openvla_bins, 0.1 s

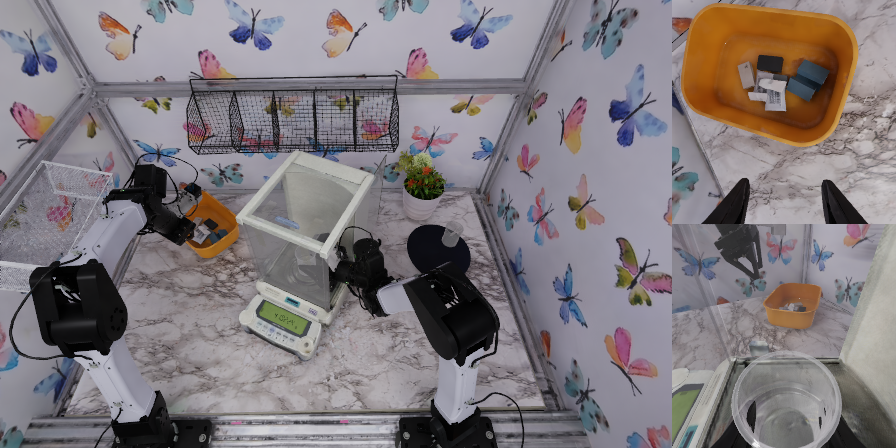R -71 94 892, -88 -19 44, 44 -69 58, 48. L -408 17 928, -2 25 97, 86 49 -11, 53. Camera 885, 0 -63 -77

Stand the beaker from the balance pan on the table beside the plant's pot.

133 129 124 128 128 127 120 128 128 128 128 128 128 145
